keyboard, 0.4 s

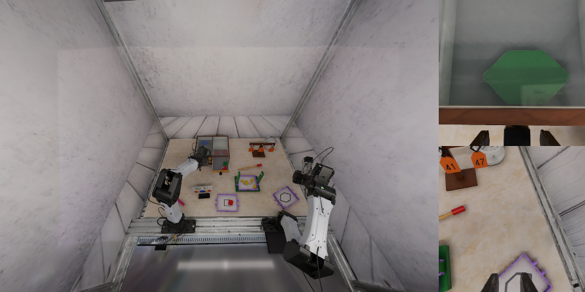R 452 649 339, 19 70 69, 97 -1 -25, 21. L -132 812 535, -1 83 56, 100 1 1, 43. Camera 902, 0 76 65, 100 0 0

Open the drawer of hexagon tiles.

L> x1
